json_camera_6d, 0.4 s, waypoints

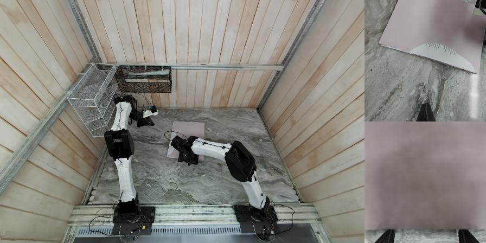R 39 242 921, 3 50 86, 98 13 -12, 69. L -186 17 926, 65 43 62, 19 71 -68, 0. Camera 876, 1 -65 -76
{"right": {"position": [0.039, 0.242, 0.921], "rotation": [0.172, -0.854, 0.491, 0.985, 0.132, -0.115], "gripper": 0.069}, "left": {"position": [-0.186, 0.017, 0.926], "rotation": [0.734, -0.562, -0.381, 0.187, 0.707, -0.682], "gripper": 0.000}}

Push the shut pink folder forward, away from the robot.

{"right": {"position": [0.056, 0.206, 0.948], "rotation": [0.126, -0.854, 0.505, 0.992, 0.094, -0.088], "gripper": 0.070}, "left": {"position": [-0.185, 0.003, 0.901], "rotation": [0.735, -0.535, -0.417, 0.179, 0.746, -0.642], "gripper": 0.000}}
